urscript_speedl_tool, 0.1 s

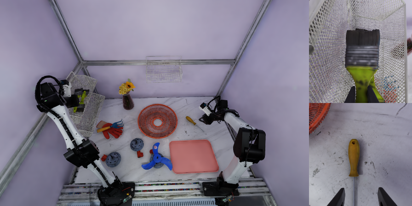R 364 803 551, -42 79 44, 74 1 67, 47. L -469 556 510, -9 66 74, 99 -4 16, 16. Camera 906, 0 75 66, 100 0 0

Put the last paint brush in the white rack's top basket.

speedl(in_tool([0.000, 0.000, 0.000, 0.00, 0.00, 0.00]), a=5) # right
rq_move(126) # right
speedl(in_tool([-0.014, 0.004, 0.040, -0.02, -0.11, 0.03]), a=5) # left
rq_move(255) # left
